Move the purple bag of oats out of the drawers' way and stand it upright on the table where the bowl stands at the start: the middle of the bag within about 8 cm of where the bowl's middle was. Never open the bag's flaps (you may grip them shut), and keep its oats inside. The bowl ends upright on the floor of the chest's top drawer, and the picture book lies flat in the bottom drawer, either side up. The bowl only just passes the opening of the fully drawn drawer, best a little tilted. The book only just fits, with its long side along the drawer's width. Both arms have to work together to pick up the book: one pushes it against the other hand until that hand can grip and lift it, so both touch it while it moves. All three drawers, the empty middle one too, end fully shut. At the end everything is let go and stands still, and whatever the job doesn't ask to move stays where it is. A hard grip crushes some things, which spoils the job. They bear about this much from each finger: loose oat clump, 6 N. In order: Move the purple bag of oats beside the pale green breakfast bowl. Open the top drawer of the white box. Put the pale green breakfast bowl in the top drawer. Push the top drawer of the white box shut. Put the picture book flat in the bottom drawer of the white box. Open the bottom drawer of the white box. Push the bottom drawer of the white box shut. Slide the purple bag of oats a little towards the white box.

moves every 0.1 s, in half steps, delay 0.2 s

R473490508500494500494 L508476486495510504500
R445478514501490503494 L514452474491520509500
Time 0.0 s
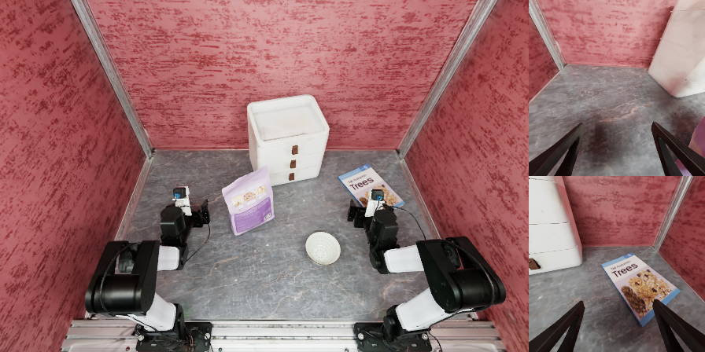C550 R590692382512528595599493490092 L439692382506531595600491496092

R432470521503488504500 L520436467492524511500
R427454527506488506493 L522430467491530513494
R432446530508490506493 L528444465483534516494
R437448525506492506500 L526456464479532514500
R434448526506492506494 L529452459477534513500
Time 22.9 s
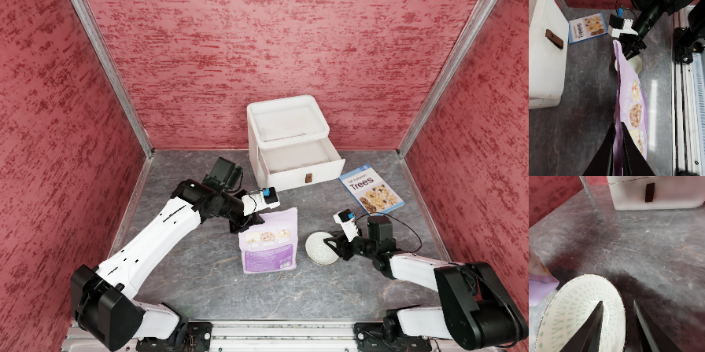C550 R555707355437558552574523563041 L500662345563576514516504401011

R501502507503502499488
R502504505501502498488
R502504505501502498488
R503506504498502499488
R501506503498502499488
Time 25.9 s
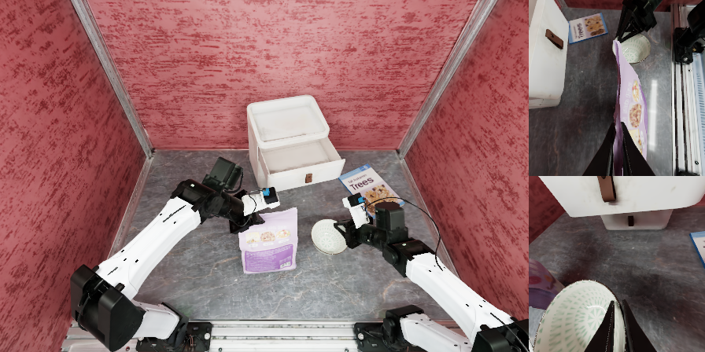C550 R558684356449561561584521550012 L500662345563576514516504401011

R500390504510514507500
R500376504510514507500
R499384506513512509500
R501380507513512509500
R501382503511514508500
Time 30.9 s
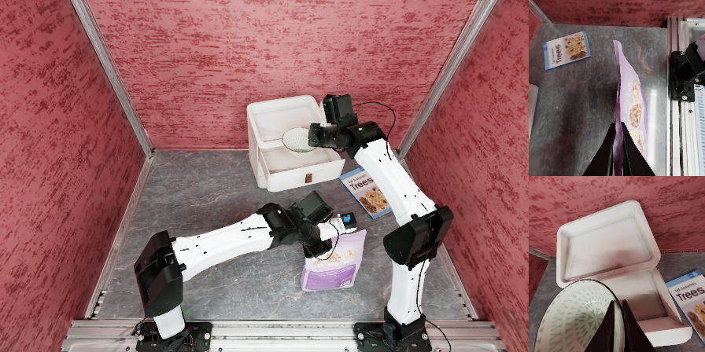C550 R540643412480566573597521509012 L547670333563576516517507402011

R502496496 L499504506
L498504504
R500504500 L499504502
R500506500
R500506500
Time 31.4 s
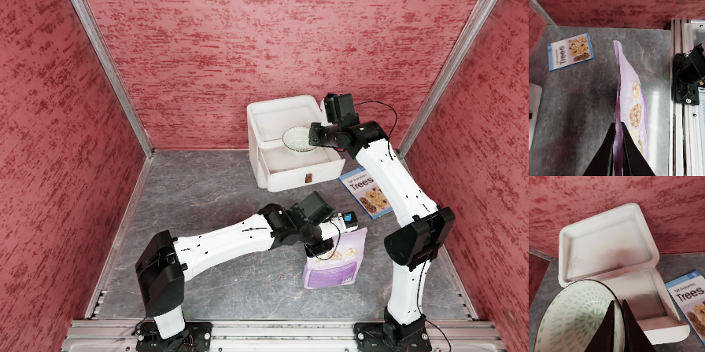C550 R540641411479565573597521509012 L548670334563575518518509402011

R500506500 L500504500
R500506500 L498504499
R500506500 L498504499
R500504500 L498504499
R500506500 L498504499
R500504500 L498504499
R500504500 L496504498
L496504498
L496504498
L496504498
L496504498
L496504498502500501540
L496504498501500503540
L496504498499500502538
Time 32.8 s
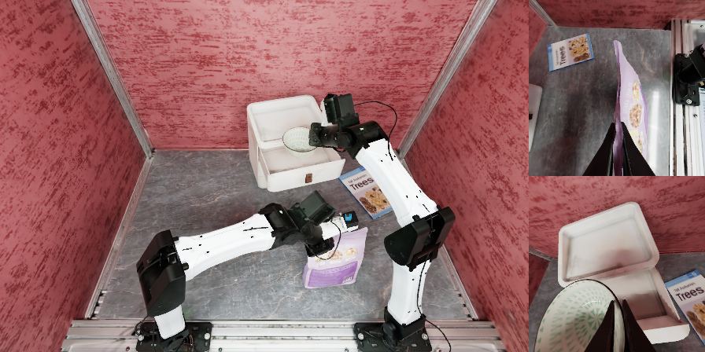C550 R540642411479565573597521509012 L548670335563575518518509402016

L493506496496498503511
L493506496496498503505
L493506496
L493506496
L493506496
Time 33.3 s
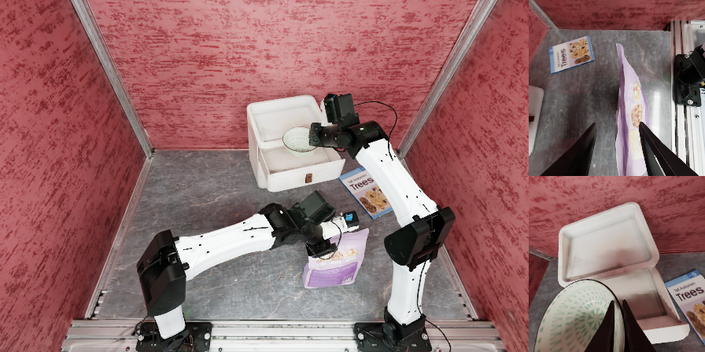C550 R540641411479565573597521509012 L549669335564575519517510402059

R499520502490504497500 L476482499
R500540504482508495500 L460456503
R499546506480508494500 L461448502
R503574504471512491500 L447426515507494495500
R506592501464516487500 L440414520515494490500
R506588501465516488500 L426428533523488487485
R509584496470514489500 L417454544529480488485
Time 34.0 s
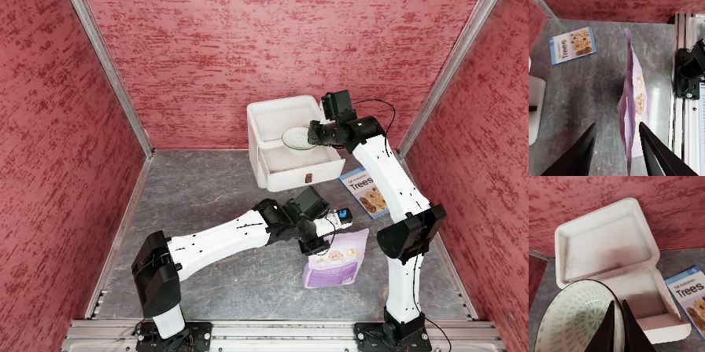C550 R540643412482569570598521505012 L542667336561577519520509402059

R510570490474510489500 L434482540525482491492
R507558490482506491500 L441486548529480488488
R504550497488504493500 L443478556534478484488
R503550499489504494500 L449470552534480484494
R503546499492504494500 L447464558537478481488
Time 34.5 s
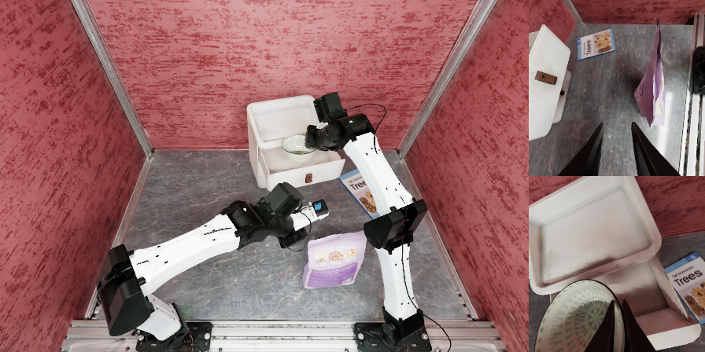C550 R541652413488578561598518497012 L528664342560572534531519407037

R501538503496502495500 L448466563542478481488
R501530503 L453474554536480483494
R502522501 L453480559538478484489
R500516500 L456480562542478481489
R501508498 L459482555537480481493
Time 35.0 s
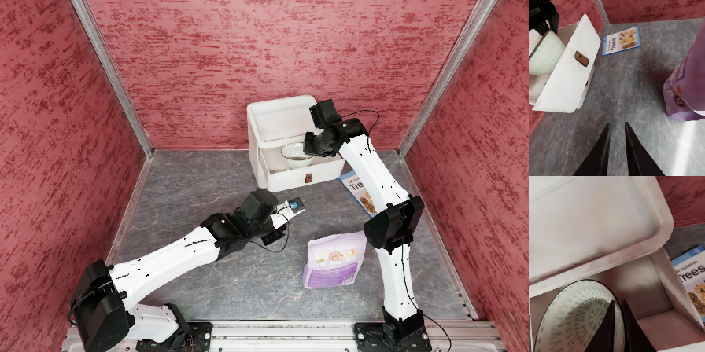C550 R541660413490582557599516495012 L515666350557562554544531416020

R502500501 L458484557539478482488
R501494503507502499500 L466476556540480480488
R502496501507502499500 L465478554540480480500
R504496497 L475468543534486484500
R501496503507502499500 L490454531528492485500
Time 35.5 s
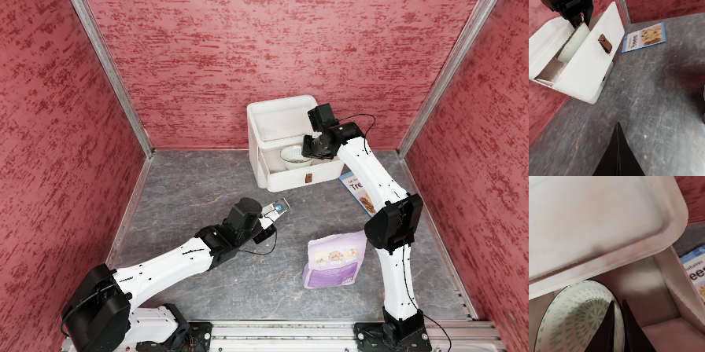C550 R541664414490582557599516495012 L506673359551551569556541428000

R500494509509502500500 L500450521523496487500
R498496517515502501500 L502460513516498491500
R497498519517502502500 L500472509513498493500
R499496515515502501500 L499476506510498494500
R499492515517502502500 L497480505509498496500
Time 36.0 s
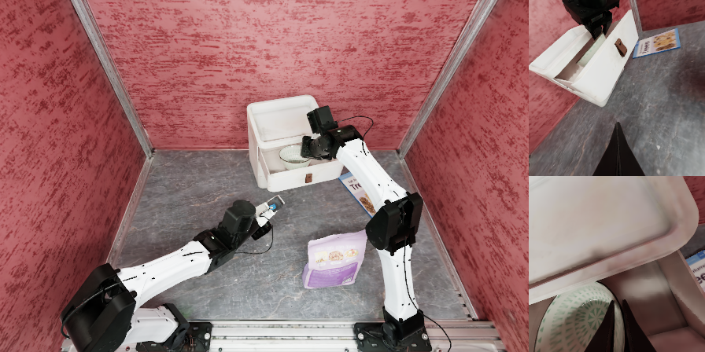C550 R540666416489580560598517496012 L504671363550542576561545435000

R499496515517502502500 L498482504506498497500
R501498512518502500500 L498486504
R501502512520502501500 L499488502
R500504513520502501500 L499492502
R501506512516502500500 L500496500
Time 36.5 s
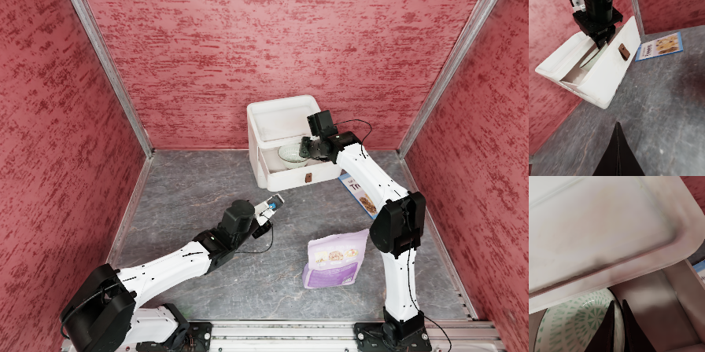C550 R539667419487574566598520497012 L504669363550539578562546437000

R501506507512502499500
R502504501506502497500
R505506496
R506504494
R504506493
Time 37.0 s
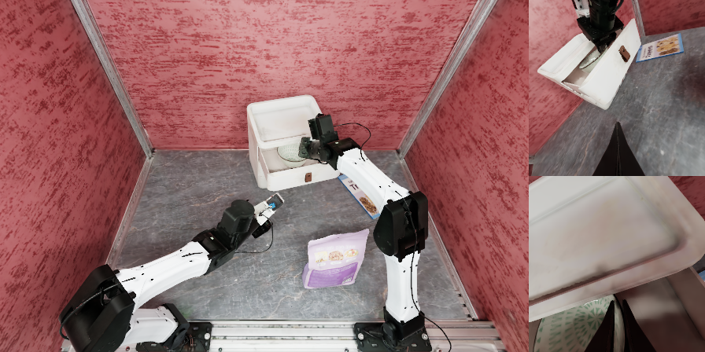C550 R538667422485568572597523498012 L504669363550538578563546437000

R504504493
R504506493
R503506495
R503506495
R502506496
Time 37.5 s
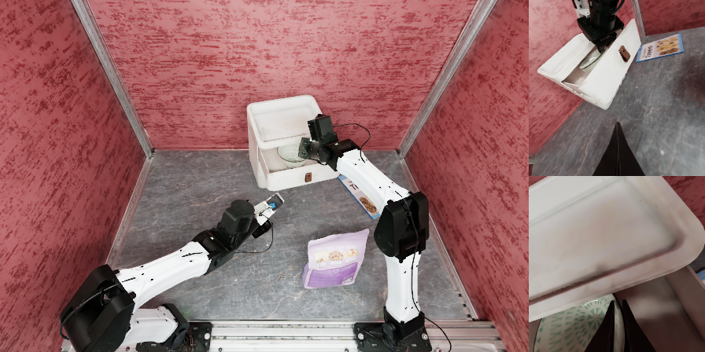C550 R538667422487567573597522497012 L504669363550538578563546437000

R502506496
R502506496
R502506496
R502506496
R502506496
R502506496
R502506496
R502506496
R501506498
R501506498
R501506498
R501506498
R501506498
R501504498
R501504498
R501504498498498499522
R501504498498498499522
R499502502500500500513
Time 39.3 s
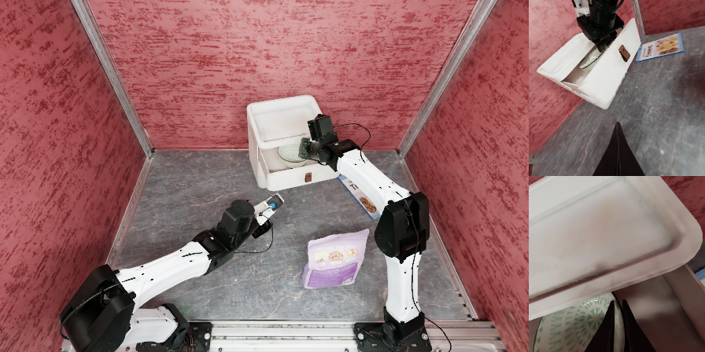C550 R539667421487568572598521497015 L504669363550538578563546437000

R495496504
R497494505
R497494505
R502468492
R505442478
R507438474
R512416465 L512502507501500503500
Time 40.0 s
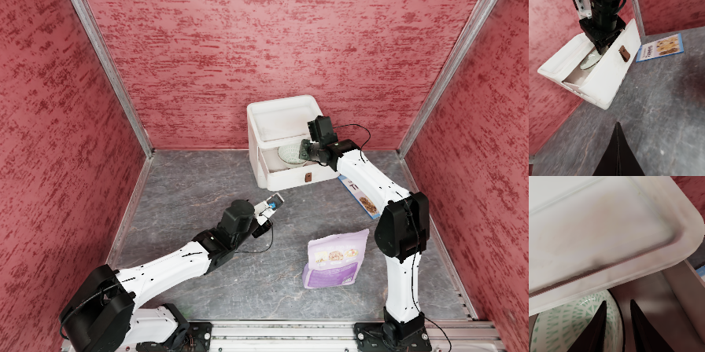C550 R539668420488569571598520497032 L504669364550538578563546437000

R513404462 L524502515503500506500
R511420470 L524504515503498506500
R535442473500496500500 L526512516502498508500
R558466476496494495500 L526512514502498508500
R564484477494492494500 L527508517503498506500
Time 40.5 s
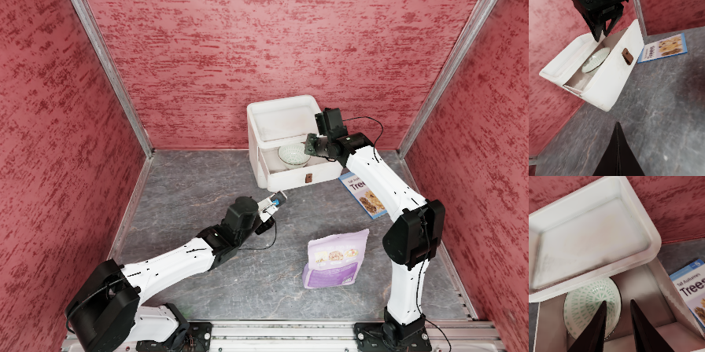C550 R542655414487568572598521498032 L506668366549538579562548438000

R580494481492490494495 L527506517504498505500
R579502479490488493495 L527506517504496505500
R578506480490484493500 L529506518506496506500
R550508483491486495500 L523504512504498505500
R550506483492484494500 L522504514504498505500
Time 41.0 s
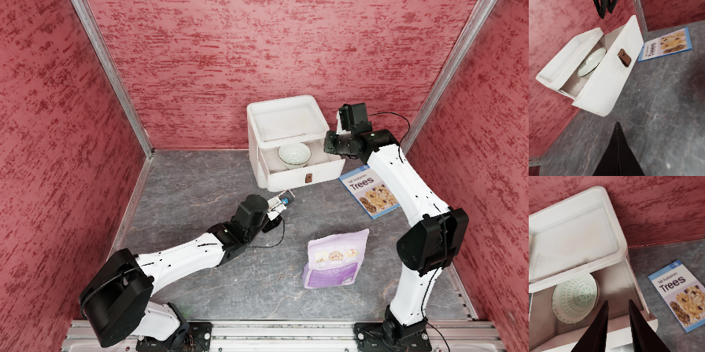C550 R557651411489570570599517499028 L511669368546539580561551440000

R555504482492484494500 L524504515504498505500
R569504478490482493500 L529508518506498506500
R555502482493486496500 L523510512504498505500
R556504484493486496494 L521510511504498505500
R554510483491484495494 L525506513504496505500
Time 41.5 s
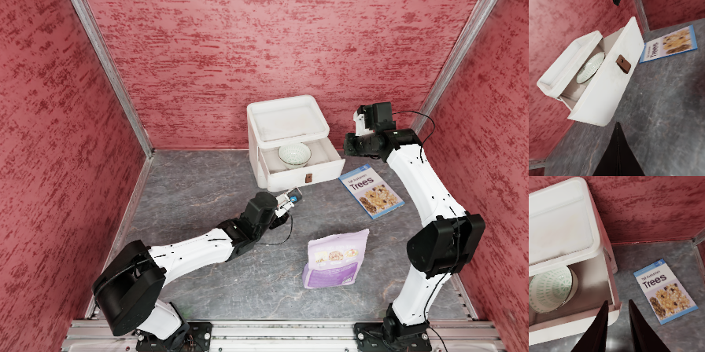C550 R572651408489574567599512503028 L515669371544539581560555441000

R563514484489482494495 L530504516504496505500
R574522489489482494495 L534508518505496507500
R576526497489482494500 L531512519504496509500
R560528502491480495500 L527516517504498509500
R551542516491480495500 L527516517502498508500
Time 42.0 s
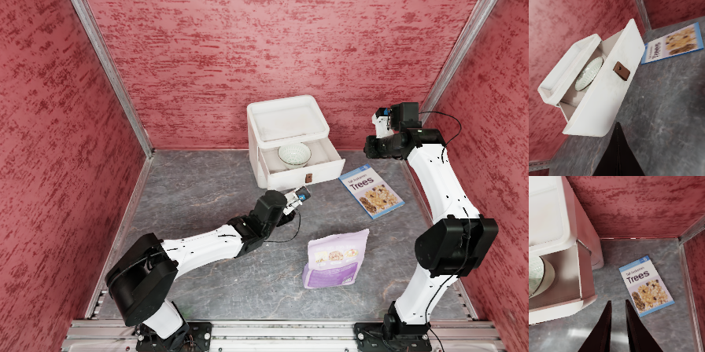C550 R587653406490577563599508507018 L520668373542538583559558444000

R549558528489480494500 L528516515502496508500
R546566533488480496500 L530516516502496508500
R546572538488482496494 L527518512502498510500
R545572540490482497494 L523522512502498510500
R543574543493482496500 L520524513501498512500
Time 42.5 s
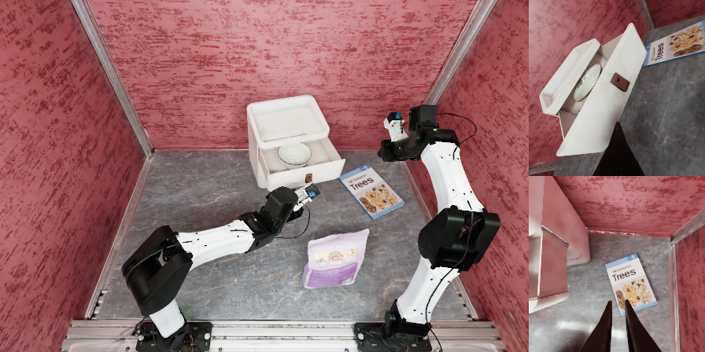C550 R601660408490581558599503513016 L525668377539537584558562446000

R527556535494486499500 L516524508500498509500
R529556536495486497500 L512524507498498508500
R532556542496486498500 L509524505498498508500
R542566545495486497500 L510526507498498508500
R534560534494488499500 L507526504497500505500
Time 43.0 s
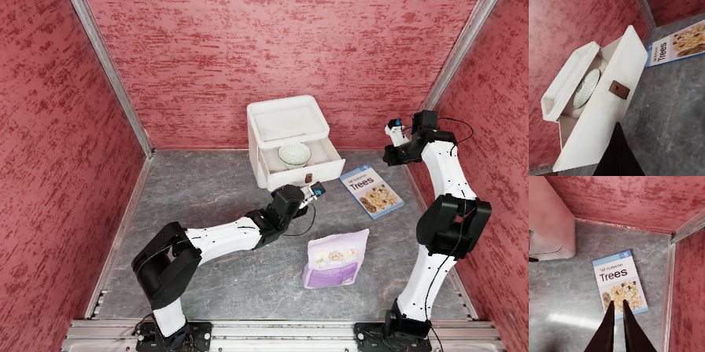C550 R609671413490584553598499519012 L528668379537536586556564448000

R533568531493488501500 L507528504497500505500
R534568534493486501500 L504526505497500505500
R541574542492486498500 L505526507497500505500
R531566528491490500500 L505524507
R530574520488490501495 L505524507
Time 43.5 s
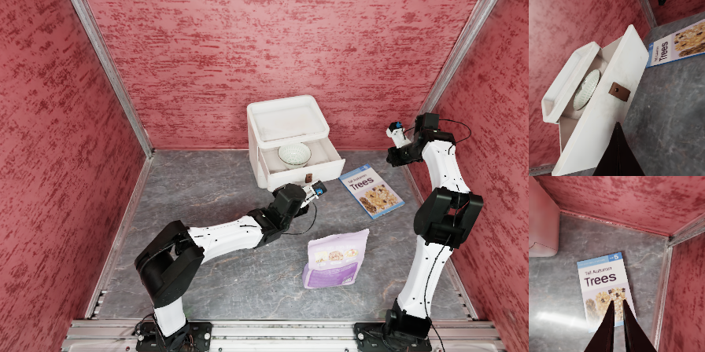C550 R618679421492585551597495525012 L529668380537536586556565449000

R533576520488488501495 L505524507
R544582532489488499500 L504524509
R533576520488490501500 L505524507
R526592502485492503496 L501524519
R516600491486492506500 L495526531
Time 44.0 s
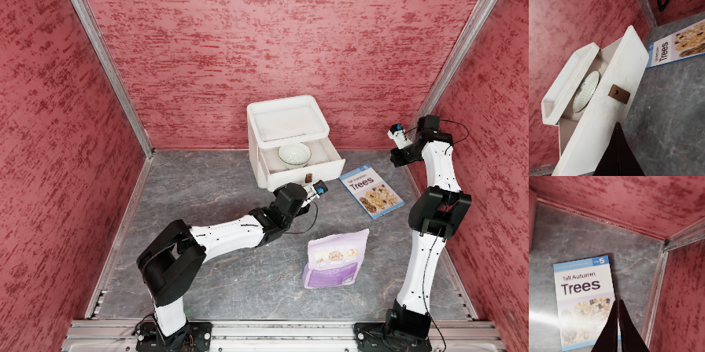C550 R626688428493586550595491529004 L529668381537536586556565449000

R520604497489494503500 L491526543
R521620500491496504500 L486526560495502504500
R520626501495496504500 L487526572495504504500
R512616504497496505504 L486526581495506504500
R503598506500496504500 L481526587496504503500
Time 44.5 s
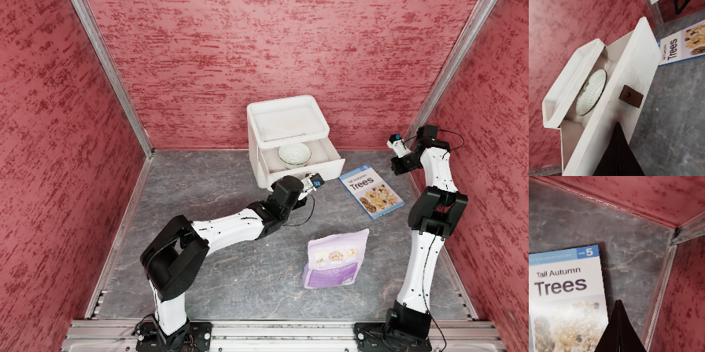C550 R631702427493589545594492532000 L527668388535536586556566450000

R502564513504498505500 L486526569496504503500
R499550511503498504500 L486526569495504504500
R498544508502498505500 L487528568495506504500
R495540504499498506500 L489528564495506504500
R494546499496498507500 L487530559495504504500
